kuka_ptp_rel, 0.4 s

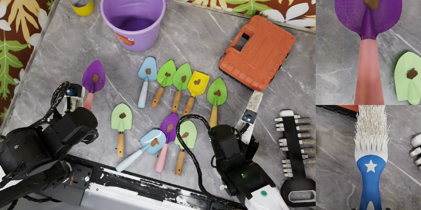R joints 37 72 34 -25 42 31, 274 -234 98, 67 -34 -66, -21 -94 27, 22. L joints -38 51 44 -60 -25 -42, 195 239 150, 54 11 -84, 15 -99 -3, 25. Camera 146 3 756, 21 6 -98, 25 -97 0

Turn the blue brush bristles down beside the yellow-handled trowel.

R: PTP_REL {A1 1.89, A2 2.64, A3 8.87, A4 -14.33, A5 1.95, A6 -9.02}
R: GRIP(0.0)
L: GRIP(0.0)
